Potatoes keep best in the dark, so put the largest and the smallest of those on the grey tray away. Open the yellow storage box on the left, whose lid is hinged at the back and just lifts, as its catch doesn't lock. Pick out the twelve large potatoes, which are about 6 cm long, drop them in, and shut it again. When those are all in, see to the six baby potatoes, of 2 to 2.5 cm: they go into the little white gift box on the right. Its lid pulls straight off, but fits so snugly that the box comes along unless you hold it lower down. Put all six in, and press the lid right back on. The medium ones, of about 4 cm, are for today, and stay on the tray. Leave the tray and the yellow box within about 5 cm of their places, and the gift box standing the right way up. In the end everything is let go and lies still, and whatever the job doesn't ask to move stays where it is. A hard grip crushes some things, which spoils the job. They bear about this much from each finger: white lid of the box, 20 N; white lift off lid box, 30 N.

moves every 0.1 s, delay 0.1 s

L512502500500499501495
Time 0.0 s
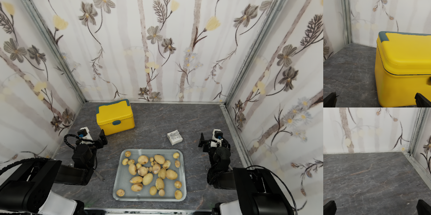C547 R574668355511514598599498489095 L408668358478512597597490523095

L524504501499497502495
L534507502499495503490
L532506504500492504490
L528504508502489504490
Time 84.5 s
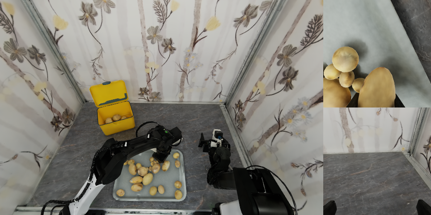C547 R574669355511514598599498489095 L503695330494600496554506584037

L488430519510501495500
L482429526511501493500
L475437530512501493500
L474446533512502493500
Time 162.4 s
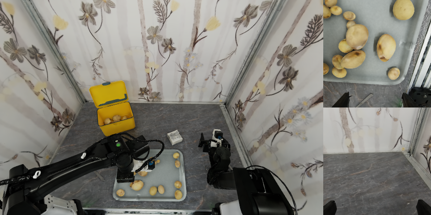C547 R573669355511514598599498489094 L469668301499600500508500400063

hold
L505510497
L509519493
L513529491
L516533492
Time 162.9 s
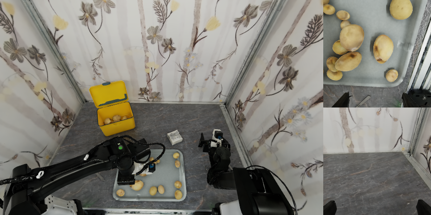C547 R573669355511514598599498489094 L469672299498600499507499400063

L517535496502499497500
L516536499502499496500
L514534503503499496500
L512530506503499496500
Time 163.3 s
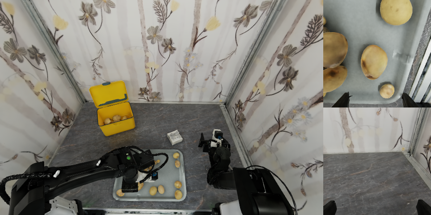C547 R573669355511514598599498489094 L471686295495600498506498400063

L512524507503499495500
L511520507503500495500
L509516506503500496500
L508513506502500497500
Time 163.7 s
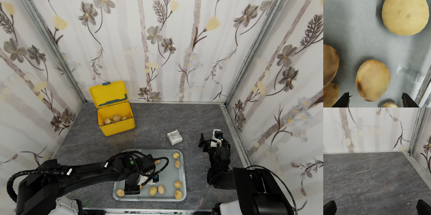C547 R573669355511514598599498489094 L472693295497600498507498400063

L507510505502500497500
L506509505502500497500
L504506504
L504507504
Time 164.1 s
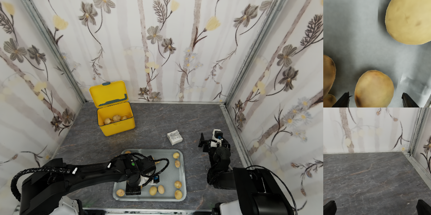C547 R573669355511514598599498489094 L473696296498600499507499400063

L503507504
L503508503
L503505503
L503502504
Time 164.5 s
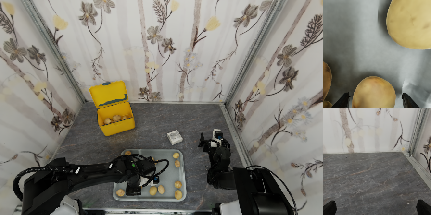C547 R573669355511514598599498489094 L473699296498600499507499400063

L503500504501500499495
L502500503501500499495
L502500503501500499490
L502500503501500499490
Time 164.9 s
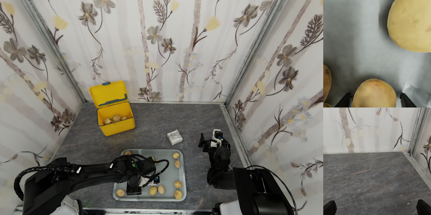C547 R573669355511514598599498489094 L473699296499600499507499400055

L502500503501500499490
L501500502501500500490
L501500501501500500490
L500500501500500500490
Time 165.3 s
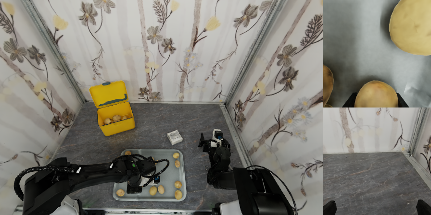C547 R573669355511514598599498489094 L474699296500600500507500400044

L500500501500500500495
L500500500500500500495
L500499500500500500495
L500500500500500500505
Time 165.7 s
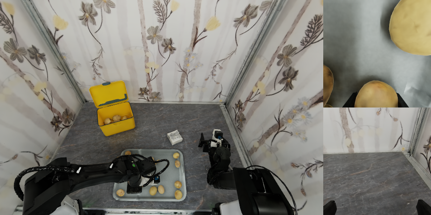C547 R573669355511514598599498489094 L474699296500600500507500400044

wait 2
L500485500
L500471500
L498449506502493498500
L497431513505487495500
L491433522506484494500
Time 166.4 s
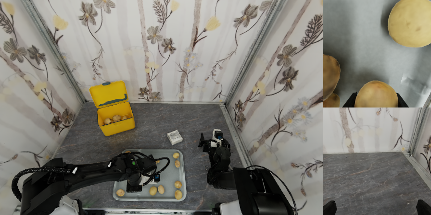C547 R573669355511514598599498489094 L474692297499600500509500400044

L483446527505483496500
L476465531504484499500
L475476532503486499500
L478478535505488497500
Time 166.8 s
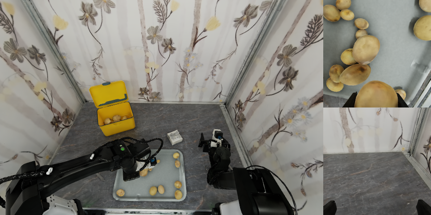C547 R573669355511514598599498489094 L471678307504600505526504404044

L481477538506489496500
L484476539507490495500
L485476540507491495500
L485479540507491495500
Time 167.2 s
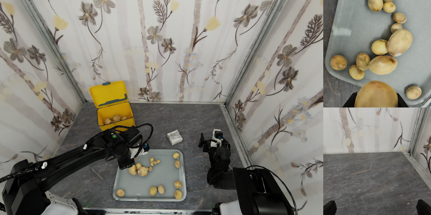C547 R573669355511514598599498489094 L464673319506599509541506409044

L485481540506491496500
L485483540506491496500
L486482541506491496500
L486481541506490496500
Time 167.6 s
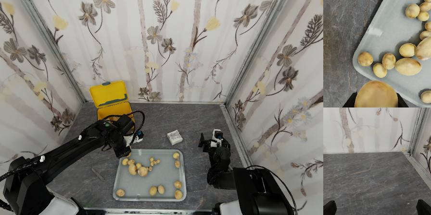C547 R573669355511514598599498489094 L457669333507599515554509416044

L486481542506490496500
L486481542506490495500
L485482541506490495500
L486482540506490495500
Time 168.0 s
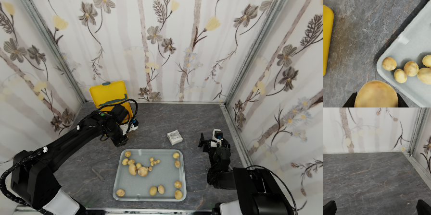C547 R573669355511514598599498489094 L452666344507598520563511423044

L487481540506490495500
L487481541506490495500
L486481541506489494500
L485483541506488494500
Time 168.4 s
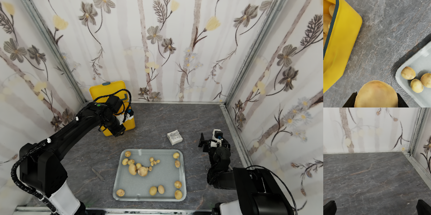C547 R573669355511514598599498489094 L446662359507596526573513432044

L485484540506488494500
L485486541506488494500
L485487541506488494500
L485489542506488494500
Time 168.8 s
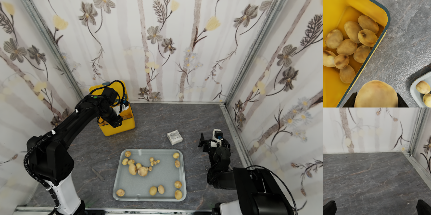C547 R573669355511514598599498489094 L441660370507595530580513442044

L485490542506488494500
L485491542506488494500
L484492542506487494500
L484498540506487494500
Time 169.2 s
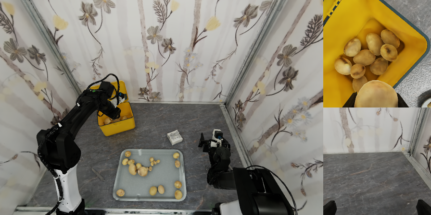C547 R573669355511514598599498489094 L435660385506593536588511454044

L485504538506487494500
L491503526505491495500
L495506524506492496500
L497505522508493496500
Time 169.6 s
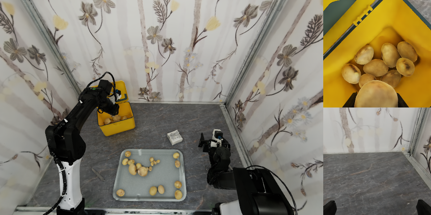C547 R573669355511514598599498489094 L430665392505593536593509463044

L497506523509493496500
L496508519507493497500
L496508516506494497500
L497507515506494498500
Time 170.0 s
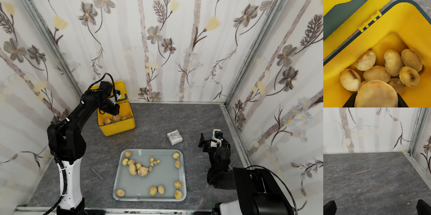C547 R573669355511514598599498489094 L430668396505592540595508469044

L498507512506495498500
L498506511506495498500
L497504511506496499500
L497500512507496499500
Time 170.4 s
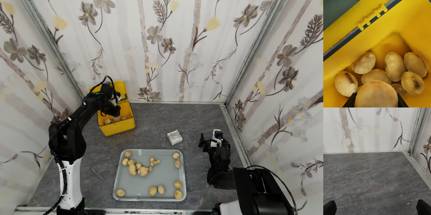C547 R573669355511514598599498489094 L430673396505592539596506472044

L497497513507496499500
L497496511506496499500
L497493510506497499514
L497493509505498500512
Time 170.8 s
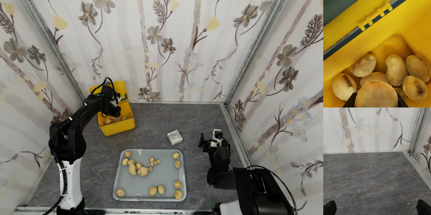C547 R573669355511514598599498489094 L430675398505591541597506475048

L497493508505498500507
L497493507504498500500
L497494506504498500500
L497494505503499500500
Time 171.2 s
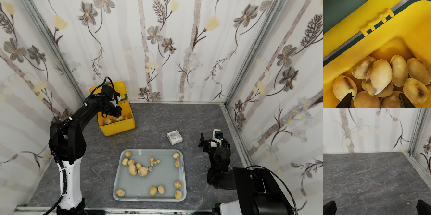C547 R573669355511514598599498489094 L430675398505590543597506476056

L498495503
L498496502
L500496501
L501496500
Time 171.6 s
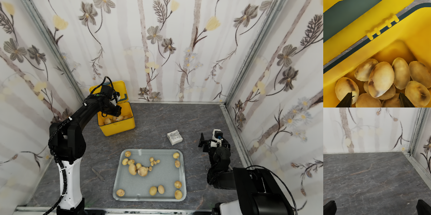C547 R573669355511514598599498489094 L429674399504590544597507477056

L501497500
L501497500
L501497500
L500497500
L500497500
L501497500
L500497500
L500497500
L500497500
L500497500
L501497500
L500497500
L500497500
L500498500
L501498500
L501498500
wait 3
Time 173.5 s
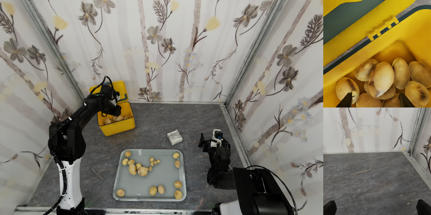C547 R573669355511514598599498489094 L429674400505589545597507477056

hold
L502490497499505501500
L503480494498509503500
L509471485497516504510
L514469475495520505510
L519480462492523506505
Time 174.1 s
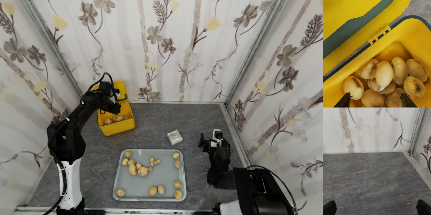C547 R573669355511514598599498489094 L429666399505589545595510470062

L524488457491524506500
L528498454491525506500
L528509453490525506500
L526515453489524506500
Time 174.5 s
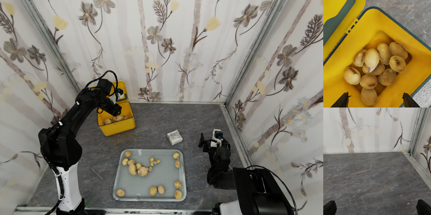C547 R573669355511514598599498489094 L437658385509592539584515447065

L524516456490523506500
L524514456491523506500
L525513456492523505500
L525512456492524505500
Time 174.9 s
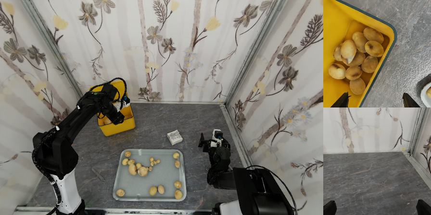C547 R573669355511514598599498489094 L443660374510594532571515431065

L524513456491523506500
L523515456491523506500
L523517455490523506500
L521517454490523507500
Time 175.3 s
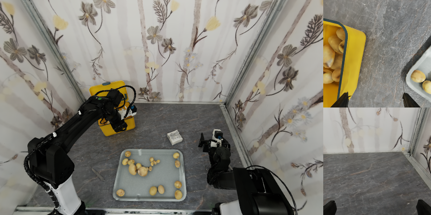C547 R573669355511514598599498489094 L452660360512596524550515415065

L520516455491522507500
L520516454491522507500
L518516454491522508500
L518516455491522508500
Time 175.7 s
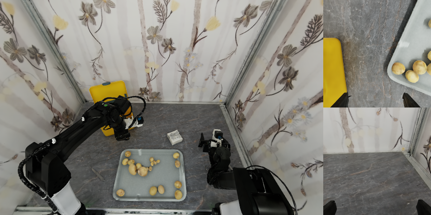C547 R573669355511514598599498489094 L459662347511598517528513405065

L517516455491522509500
L516516454490521509500
L514516455491520509500
L507514466492514507500
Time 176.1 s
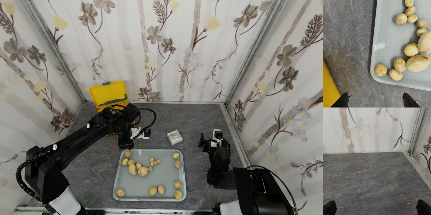C547 R573669355511514598599498489094 L466663337509599511508511401065

L504514470492513507500
L503513473493511507500
L503513472493511507500
L504513472493511507500
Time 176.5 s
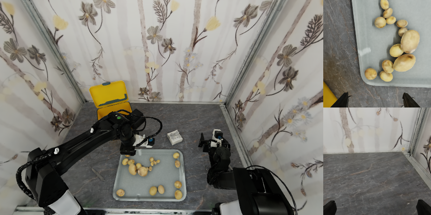C547 R573669355511514598599498489094 L471665328506600507493508401065

L501512476493509506500
L499511480494507506500
L497511482494506506500
L497511482494506506500
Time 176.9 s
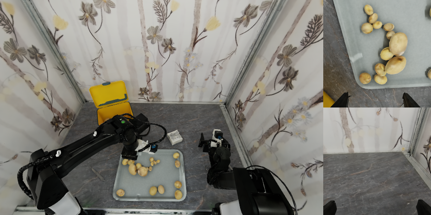C547 R573669355511514598599498489094 L473665324505600505485506401065

L497511482494505506500
L497512482494505506500
L496511484494504506500
L495511487494503505500
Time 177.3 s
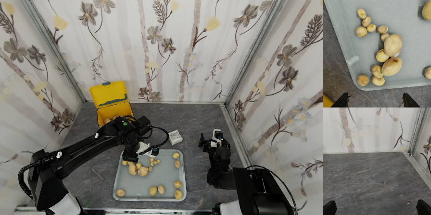C547 R573669355511514598599498489094 L474665322504600505481505402065

L493511489494502505500
L493511490495502505500
L493511490495502505500
L494511491495501505500
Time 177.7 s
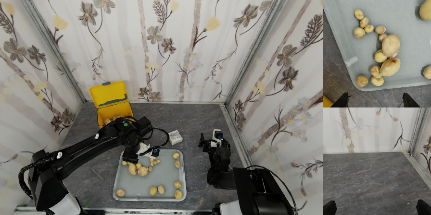C547 R573669355511514598599498489094 L474666321503600504480504402065

L495509492495501504500
L497506495497501503500
L498506497497500502500
L499506498
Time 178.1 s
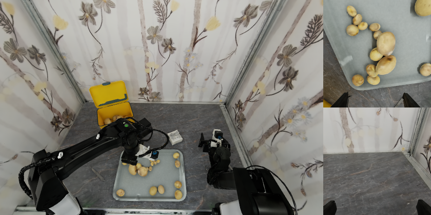C547 R573669355511514598599498489094 L473667319501600501479501402065

L500505500
L500504500
hold
hold
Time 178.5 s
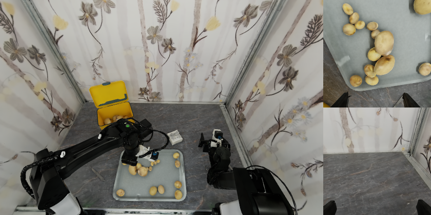C547 R573669355511514598599498489094 L473668319499600500479500402065

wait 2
L507509496
L512518492
L517528489
L521533490
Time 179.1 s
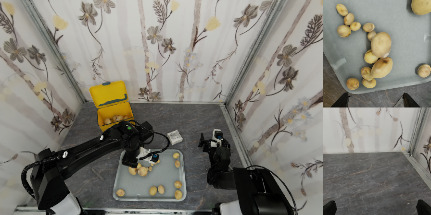C547 R573669355511514598599498489094 L474673316497600498477497403065

L521535495502498497500
L519536498503498496500
L516535502504498496500
L513531505504498496500
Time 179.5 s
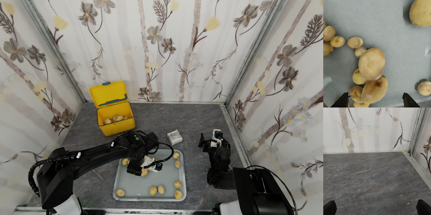C547 R573669355511514598599498489094 L476684312496600497477496403065

L512525507504498496500
L510521508504498496500
L509517507504498496500
L507514506503499497500
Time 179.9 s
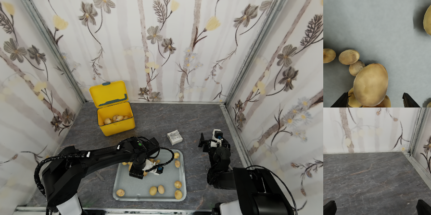C547 R573669355511514598599498489094 L478693312497600498478497403065

L507511505503499497500
L506509505502499498500
L505507504502499498500
L505507504
